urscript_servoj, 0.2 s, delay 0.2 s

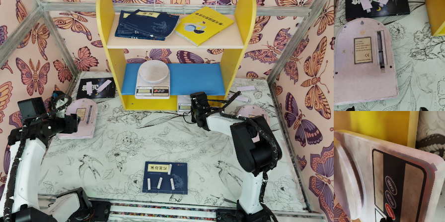R joints 25 114 67 3 17 104, 478 -136 55, 74 3 -67, -67 -4 -74, 0. L joints 21 61 53 -41 14 16, 290 374 200, 69 0 -72, 0 -100 0, 60. Camera -98 -27 848, 57 4 -82, 6 -100 -1
servoj([0.4306, 1.9862, 1.1618, 0.0557, 0.2975, 1.8220]) # right
rq_move(255) # right
servoj([0.3742, 1.0559, 0.9276, -0.7189, 0.2484, 0.2854]) # left
rq_move(91) # left

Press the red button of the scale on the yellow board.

servoj([0.4260, 2.0257, 1.1512, 0.1347, 0.2948, 1.8167]) # right
rq_move(90) # left
